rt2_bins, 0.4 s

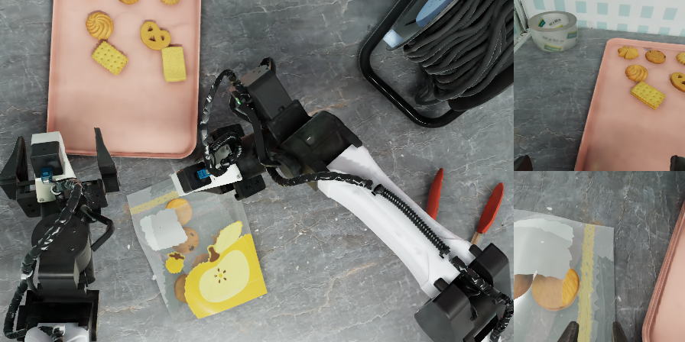R 344 129 37, -27 66 -70, 92 38 0, 24. L 389 314 86, 92 13 -36, 14 -99 0, 92. Camera 293 209 854, 8 -21 -98, -1 -98 20

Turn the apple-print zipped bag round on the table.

0 129 128 128 128 128 128 190 128 128 128 128 128 128 0
